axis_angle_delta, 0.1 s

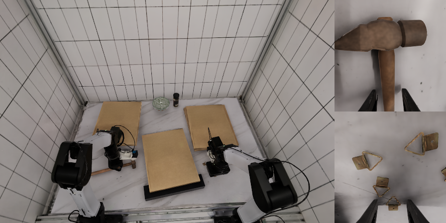R 238 -239 13, 2 1 -100, 21 -98 -1, 44. L 263 269 16, -14 -5 -99, -95 -27 15, 34. Camera -113 1 919, 65 1 -76, 2 -100 0

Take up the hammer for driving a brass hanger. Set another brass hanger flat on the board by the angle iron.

right position: -0.4 -0.2 -0.3; rotation: -0.50 0.86 -0.05 1.1; gripper: 1.3
left position: 0.0 0.0 0.0; rotation: 0.31 0.16 0.94 0.1; gripper: 0.0
